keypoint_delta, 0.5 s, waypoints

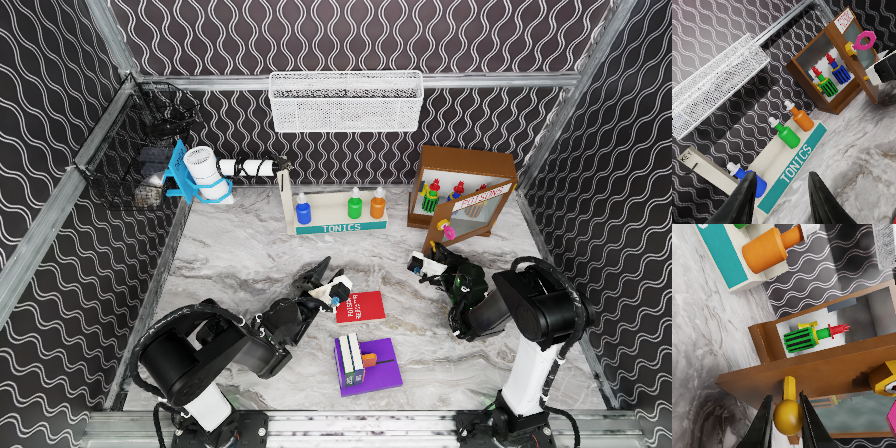R 270 797 545, -15 16 97, 35 -91 21, 20. L -13 709 433, 52 -6 85, 66 67 -35, 41. Camera 888, -1 78 62, 100 1 0

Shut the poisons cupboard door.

R457514566534464512535476498 L500500500497497501503503498
